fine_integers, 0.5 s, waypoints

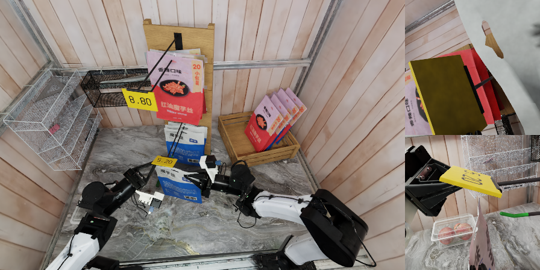R 255 22 252, 31 95 6, 95 -30 -13, 3. L 277 135 300, 68 -73 9, 38 25 -89, 2. Camera -94 -9 858, 66 -4 -75, -8 -100 -1
25540,2193,25233,-14271,-9029,-13739,338,27678,13479,29999,-2402,16736,-15172,197

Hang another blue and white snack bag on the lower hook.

27023,4470,25601,-14038,-8968,-14133,108,27681,13479,29999,-2397,16735,-15167,196
